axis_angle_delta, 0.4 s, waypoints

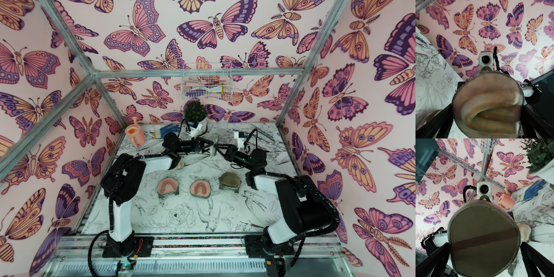R 358 -93 237, 47 88 12, 47 -13 -87, 95. L 372 -67 241, -4 -99 13, -48 14 87, 88. Camera -49 -48 798, 64 0 -77, -1 -100 -1

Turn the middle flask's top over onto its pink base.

right position: 0.1 0.0 0.0; rotation: 0.11 0.32 -0.94 0.4; gripper: 6.0
left position: 0.0 0.0 0.0; rotation: 0.25 0.58 0.78 0.1; gripper: 6.0
